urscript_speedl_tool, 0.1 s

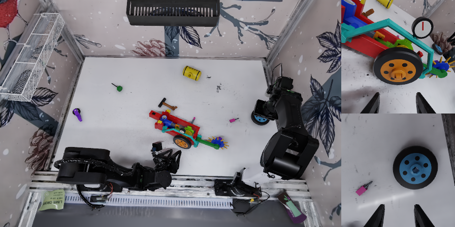R 410 803 404, 6 97 23, 94 2 -34, 39. L 10 842 234, 54 33 78, 78 -56 -30, 46. Camera 908, -1 89 45, 100 1 0

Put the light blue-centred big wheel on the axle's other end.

speedl(in_tool([0.010, 0.028, 0.017, -0.01, 0.00, 0.15]), a=5) # right
rq_move(145) # right
speedl(in_tool([0.000, 0.000, 0.000, 0.00, 0.00, 0.00]), a=5) # left
rq_move(129) # left
